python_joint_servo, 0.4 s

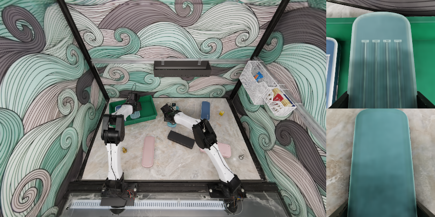R joints 36 145 117 -35 27 40, 511 -20 16, 59 -13 -80, -18 -98 2, 74. L joints -5 128 96 -18 -13 -15, 575 300 78, 64 18 -74, 27 -96 0, 74. Camera -128 50 895, 65 1 -76, 1 -100 -1
right.servo_j([0.624, 2.531, 2.038, -0.612, 0.474, 0.704])
right.gripper.move(0.074)
left.servo_j([-0.083, 2.232, 1.672, -0.314, -0.234, -0.262])
left.gripper.move(0.074)

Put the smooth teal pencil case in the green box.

right.servo_j([0.624, 2.533, 2.038, -0.577, 0.448, 0.694])
right.gripper.move(0.033)
left.servo_j([-0.088, 2.230, 1.659, -0.280, -0.253, -0.265])
left.gripper.move(0.034)
